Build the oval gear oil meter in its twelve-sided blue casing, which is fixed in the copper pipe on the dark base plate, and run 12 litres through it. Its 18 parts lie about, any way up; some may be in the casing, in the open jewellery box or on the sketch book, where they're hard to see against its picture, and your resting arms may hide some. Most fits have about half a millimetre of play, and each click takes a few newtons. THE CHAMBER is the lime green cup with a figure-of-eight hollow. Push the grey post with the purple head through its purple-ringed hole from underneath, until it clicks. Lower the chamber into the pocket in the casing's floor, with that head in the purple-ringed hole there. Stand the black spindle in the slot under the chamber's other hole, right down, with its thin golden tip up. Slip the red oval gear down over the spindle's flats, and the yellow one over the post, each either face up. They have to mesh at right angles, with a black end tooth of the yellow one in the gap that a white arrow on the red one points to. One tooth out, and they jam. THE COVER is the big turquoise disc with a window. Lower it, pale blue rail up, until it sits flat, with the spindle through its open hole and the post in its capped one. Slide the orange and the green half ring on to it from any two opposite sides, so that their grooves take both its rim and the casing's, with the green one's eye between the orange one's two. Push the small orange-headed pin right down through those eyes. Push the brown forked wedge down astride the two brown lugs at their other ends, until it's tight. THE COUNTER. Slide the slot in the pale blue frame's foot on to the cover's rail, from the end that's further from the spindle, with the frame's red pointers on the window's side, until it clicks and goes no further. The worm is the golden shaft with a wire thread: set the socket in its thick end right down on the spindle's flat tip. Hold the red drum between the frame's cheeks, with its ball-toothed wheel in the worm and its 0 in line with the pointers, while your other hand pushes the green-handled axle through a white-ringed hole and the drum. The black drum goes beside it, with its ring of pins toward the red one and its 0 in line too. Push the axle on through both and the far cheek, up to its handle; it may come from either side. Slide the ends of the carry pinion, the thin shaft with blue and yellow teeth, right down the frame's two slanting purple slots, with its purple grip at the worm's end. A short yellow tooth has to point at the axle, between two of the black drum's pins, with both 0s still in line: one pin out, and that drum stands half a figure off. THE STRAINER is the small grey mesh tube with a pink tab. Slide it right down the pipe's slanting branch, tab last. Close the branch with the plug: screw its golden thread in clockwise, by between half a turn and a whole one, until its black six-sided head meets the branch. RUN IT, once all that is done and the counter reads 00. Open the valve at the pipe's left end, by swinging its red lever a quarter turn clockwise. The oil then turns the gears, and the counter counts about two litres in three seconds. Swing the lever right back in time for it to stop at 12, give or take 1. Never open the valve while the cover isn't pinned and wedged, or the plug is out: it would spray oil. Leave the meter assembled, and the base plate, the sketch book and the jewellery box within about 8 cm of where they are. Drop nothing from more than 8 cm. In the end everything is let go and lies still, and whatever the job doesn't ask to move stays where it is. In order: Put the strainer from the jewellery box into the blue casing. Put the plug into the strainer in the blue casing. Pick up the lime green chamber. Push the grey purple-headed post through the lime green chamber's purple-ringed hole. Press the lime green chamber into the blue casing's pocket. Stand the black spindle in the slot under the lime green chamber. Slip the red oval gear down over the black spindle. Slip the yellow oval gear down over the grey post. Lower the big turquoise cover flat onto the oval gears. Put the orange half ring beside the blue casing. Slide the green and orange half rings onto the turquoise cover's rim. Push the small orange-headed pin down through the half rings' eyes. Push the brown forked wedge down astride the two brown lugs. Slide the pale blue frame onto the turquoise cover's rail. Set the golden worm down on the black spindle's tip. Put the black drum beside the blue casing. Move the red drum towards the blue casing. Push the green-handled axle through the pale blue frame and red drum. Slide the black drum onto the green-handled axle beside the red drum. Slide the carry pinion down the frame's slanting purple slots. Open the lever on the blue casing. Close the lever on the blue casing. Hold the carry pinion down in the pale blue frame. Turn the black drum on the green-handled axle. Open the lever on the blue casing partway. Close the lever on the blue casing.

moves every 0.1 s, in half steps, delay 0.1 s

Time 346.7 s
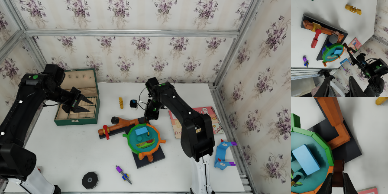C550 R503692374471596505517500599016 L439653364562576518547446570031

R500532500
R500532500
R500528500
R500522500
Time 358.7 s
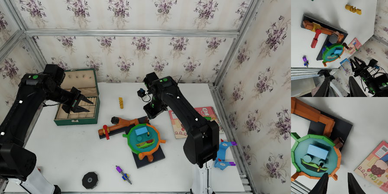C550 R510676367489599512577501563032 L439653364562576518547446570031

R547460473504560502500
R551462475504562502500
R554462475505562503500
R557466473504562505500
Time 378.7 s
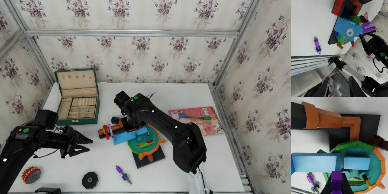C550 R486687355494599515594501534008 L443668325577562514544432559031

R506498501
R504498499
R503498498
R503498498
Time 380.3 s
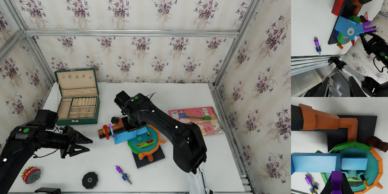C550 R487687356495599516594499534008 L443668325577562514544432559031

R502492496
R501492494
R501492494
R499492496
R498494497
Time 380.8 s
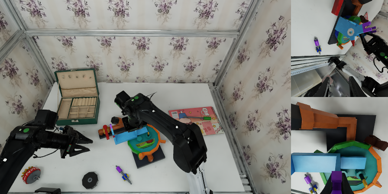C550 R487687356496599516594498534008 L443668325577562514544432559031

R494494499
R494494499
R494494499
R494494499
R494496499
R496498501
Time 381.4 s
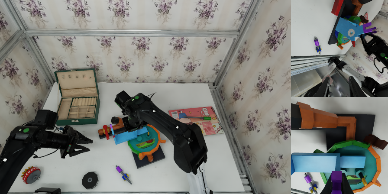C550 R488687355496599516594498534008 L443668325577562514544432559031

R496498501
R496498501
R496498501
R496498501
R496498501
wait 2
R497498502
R497500502
R497502502
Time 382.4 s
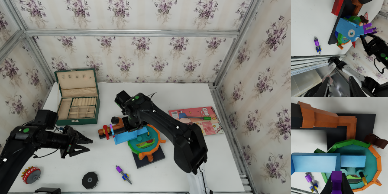C550 R487686355496599516594499533008 L443668325577562514544432559031

R498504501
R498504501
R498504501
R498504501
R498506501
R500506500
R500506500
R500506500
R500506500
R500506500
R500506500
R500506500
R500506500
R500506500
R500504500
R500504500
R500504500
R500504500
R500504500
R501504502
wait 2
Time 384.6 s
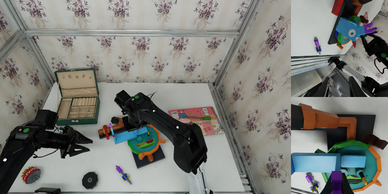C550 R487686355495599516594499533008 L443668325577562514544432559031

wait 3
R500502500
R503502500
R503502500
R506502501
R507502502
R510502503
R510502503
R510502503
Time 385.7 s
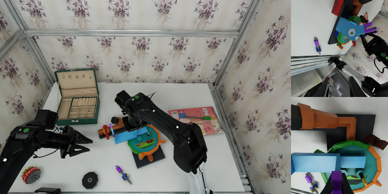C550 R487687356496599516594499533008 L443668325577562514544432559031

R510500503
R511498501
R511498501
R510498500
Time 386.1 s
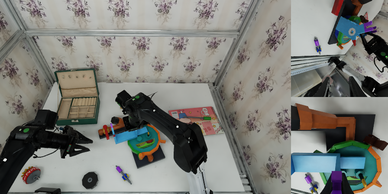C550 R488687356495599516595499532008 L443668325577562514544432559031

R512496499
R512496499
R512494499
R512494499
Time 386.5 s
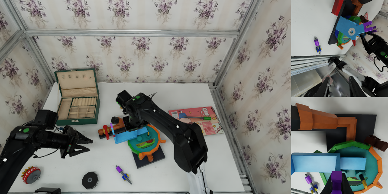C550 R488687356494599515594500533008 L443668325577562514544432559031

R510494500
R508494501
R508494501
R507494502
R507494502
R506494501
R506494501500500500508
R504494499
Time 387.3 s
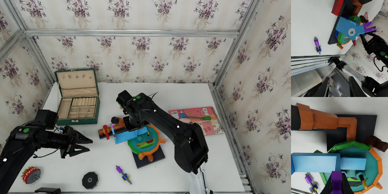C550 R488687356494599515594501534008 L443668325577562514544432559031

R510496503
R515496503
R517496505
R519500505
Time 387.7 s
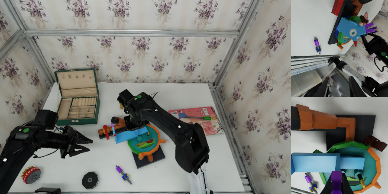C550 R489687357494599515594501533008 L443668325577562514544432559031

R510500503
R496500498
R496500498
R499500498
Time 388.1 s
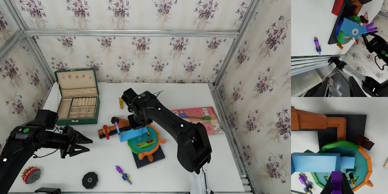C550 R494687358496599516595498533008 L443668325577562514544432559031

R496500498
R492500496
R488500494
R486500495
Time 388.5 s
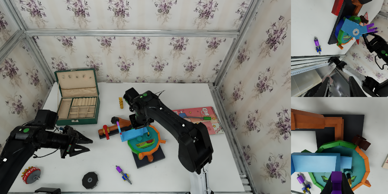C550 R495687359496599516595499533008 L443668325577562514544432559031

R486500495
R485500494
R485500494
R486500495
R486500495
R489500496
R490500497
R493500498
R493500498
R495500497
R495500497
R495502497
R496502498
R496502498
R496500498
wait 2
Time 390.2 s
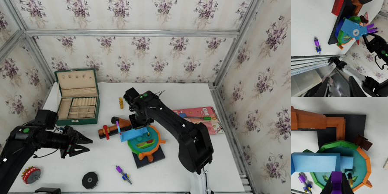C550 R494687358494599515594500533008 L443668325577562514544432559031

hold
R500500500500500500490
hold
R500498500500500500515
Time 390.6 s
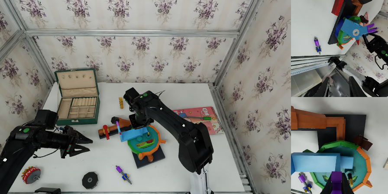C550 R494687358494599515594500533008 L443668325577562514544432559031

R500498500500500500515
R500498500500500500512
R502500503
R504502505
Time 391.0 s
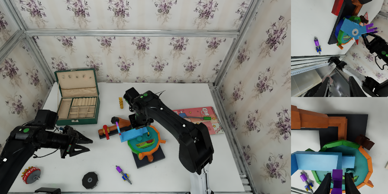C550 R494686358493599515594502533022 L443668325577562514544432559031

R504502505
R503486500 L506502511501504507500
R502472496 L513502523502506516500
R501460494 L529494546507512525500
R504456492 L539480566513514533500
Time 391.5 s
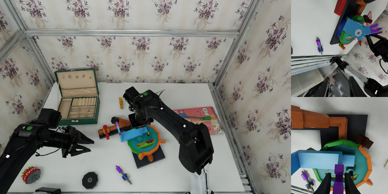C550 R493684358492599515594502534022 L445669326575565509549436559031

R508470491 L531478559515510526500
R518476496500504497500 L533478561517506528474
R524476499502508499500 L537480557515504529474
R524474504504510502500 L541476559514506527489
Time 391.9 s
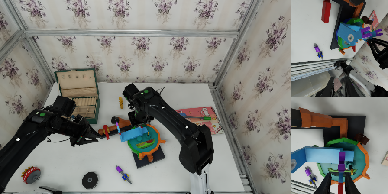C550 R493679356492599515594502534022 L452667334566575507562440550009

R530462509507512505500 L550476560515506529505
R534454511509514508500 L548480559515504529505
R538452513509516508500 L552480556515506529505
R542442515511520511500 L554486552517506528500
